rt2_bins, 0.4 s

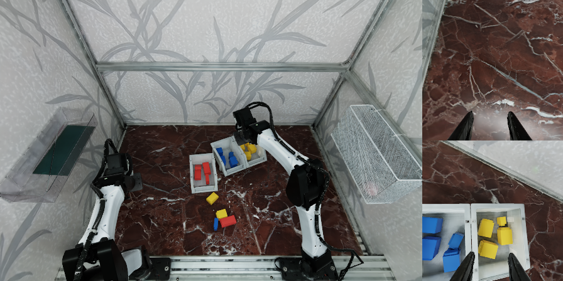R 525 -102 162, 60 -3 -80, 29 -92 25, 40. L 290 377 136, 46 12 -88, 24 -97 -1, 39. Camera -106 58 904, 63 0 -78, 0 -100 0

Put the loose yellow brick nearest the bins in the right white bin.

0 61 170 120 165 143 67 118 128 128 128 128 128 128 148
